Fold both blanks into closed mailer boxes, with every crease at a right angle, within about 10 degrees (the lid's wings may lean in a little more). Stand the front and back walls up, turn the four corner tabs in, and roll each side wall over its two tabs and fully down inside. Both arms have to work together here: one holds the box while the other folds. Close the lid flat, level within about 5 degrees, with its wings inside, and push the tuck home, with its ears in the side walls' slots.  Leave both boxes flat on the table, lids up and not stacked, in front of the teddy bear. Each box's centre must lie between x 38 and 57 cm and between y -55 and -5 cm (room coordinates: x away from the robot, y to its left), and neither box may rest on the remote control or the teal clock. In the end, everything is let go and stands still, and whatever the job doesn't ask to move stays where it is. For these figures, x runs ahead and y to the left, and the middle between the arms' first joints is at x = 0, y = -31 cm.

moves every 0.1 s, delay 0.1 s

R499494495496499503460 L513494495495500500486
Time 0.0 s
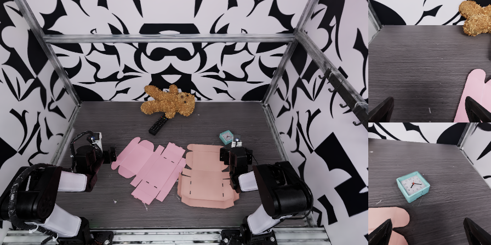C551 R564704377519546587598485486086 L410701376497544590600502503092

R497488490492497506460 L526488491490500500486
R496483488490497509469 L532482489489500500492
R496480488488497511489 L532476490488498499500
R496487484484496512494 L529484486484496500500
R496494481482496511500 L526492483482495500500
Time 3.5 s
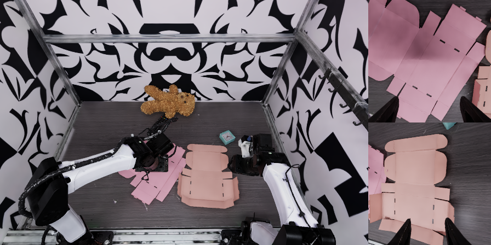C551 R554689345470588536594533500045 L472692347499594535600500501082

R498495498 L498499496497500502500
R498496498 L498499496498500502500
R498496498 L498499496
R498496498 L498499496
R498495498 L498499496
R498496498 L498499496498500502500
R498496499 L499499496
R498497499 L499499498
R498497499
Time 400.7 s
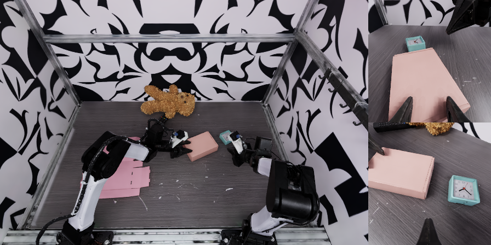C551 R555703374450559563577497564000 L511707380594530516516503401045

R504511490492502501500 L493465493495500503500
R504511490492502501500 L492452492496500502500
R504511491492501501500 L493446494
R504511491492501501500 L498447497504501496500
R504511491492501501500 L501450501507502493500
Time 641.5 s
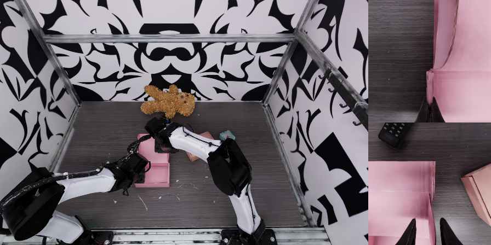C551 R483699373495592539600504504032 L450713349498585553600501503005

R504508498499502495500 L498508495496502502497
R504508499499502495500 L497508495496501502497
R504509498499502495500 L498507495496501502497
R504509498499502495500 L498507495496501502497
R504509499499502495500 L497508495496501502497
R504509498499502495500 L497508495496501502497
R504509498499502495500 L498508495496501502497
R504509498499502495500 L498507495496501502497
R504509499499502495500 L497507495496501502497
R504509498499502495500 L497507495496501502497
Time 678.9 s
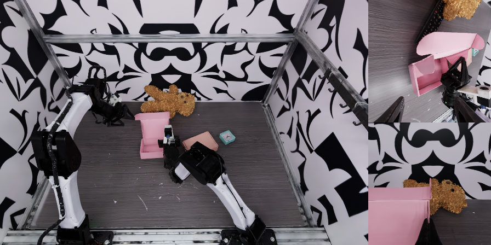C551 R484692400492486599600500508002 L440677394558579520580440505067

L508503539525497496500
L508504536524497496500
L508503535524498496500
L506500532522498497500
L505498529520499497500
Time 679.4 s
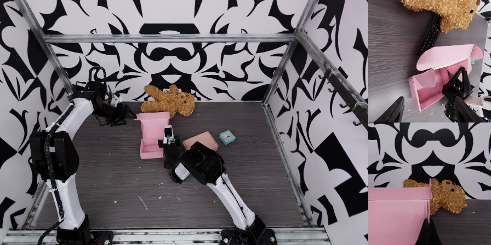C551 R484692400492486599600500508002 L441679398558576528579439501067

L505496525518499497500
L505497523516499497500
L505498521515500498500
L505498520515500498500
L505498520515500498500
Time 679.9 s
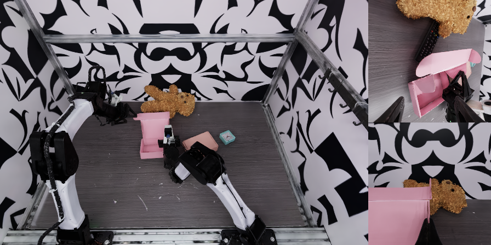C551 R484692400492486599600500508002 L441679400558575531579439500067

L504498520514500498500
L504499520514500498500
L504499520514500498500
L504499520514500498500
L504499520514500498500
L504499520514500498500
L504498520514500498500
L504496521514500498500
L503492522515500498500
L502490523515500499500
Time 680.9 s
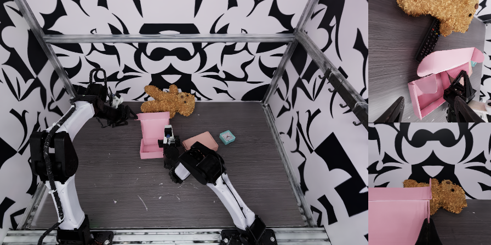C551 R484692400492486599600500508002 L442681399559575531579438500067

L501488523514500499500
L501489522514500499500
L501490522513500499500
L501490522513500499500
L501490521513500499500
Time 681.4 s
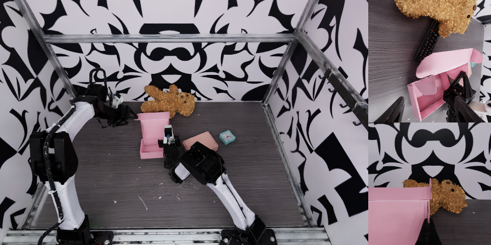C551 R484692400492486599600500508002 L442681399559574532578438499067

L501490521513500499500
L501490521513500500500
L501490521513500500500
L501490521513500500500
L500490521513500500500
L500490521513500500500
L500490521513500500500
L500496522513500500500
L500502524513500500500
L501501523512500500500
L501503523511500500500
L501505523511500500500
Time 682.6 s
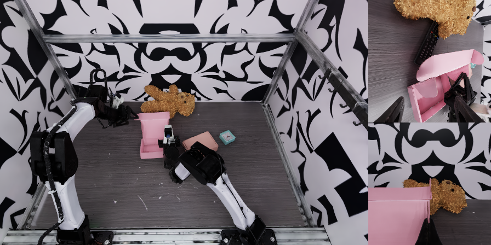C551 R484692400492486599600500508002 L442682400559573534578438497067

R498501499 L501509522510500500500
L501509521509500500500
L501510521509500500500
L501511522509500500500
L501514522508500500500
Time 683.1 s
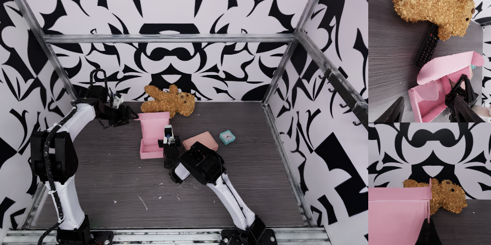C551 R484692400492486599600500508002 L442683401559572535578438496067

L501516521508500500500
L501515521507500500500
L501515520507500500500
L501513520507500500500
L501512520507499500500
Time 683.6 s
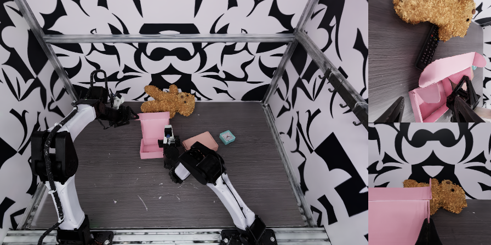C551 R484692400492486599600500508002 L442683402560572536578438495067

L501513519506500500500
L501513518506500500500
L500512518506500500500
L500512519506500500500
L500512519506500500500
L500512519506500500500
L500512518506500500500
L500512518506500500500
L500510517506500500500
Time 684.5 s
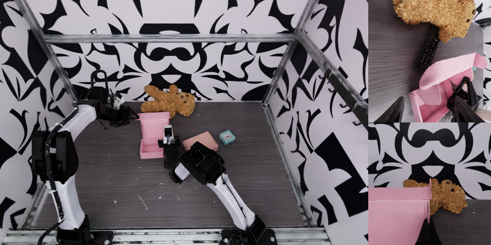C551 R484692400492486599600500508002 L443685402560572536578438496067

L500506516507500500500
L500505516507500500500
L500504514506500500500
L500503513506500500500
L500502513506500500500
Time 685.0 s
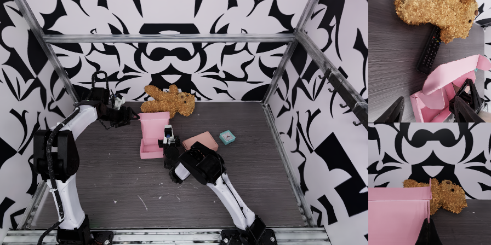C551 R484692400492486599600500508002 L443686403560572536578438495067

L500502512506500500500
L500503512505500500500
L500503512505500500500
L500502512505500500500
L500502512505500500500
L500502512505500500500
L500502512505500500500
L500501512505500500500
L500500511505500500500
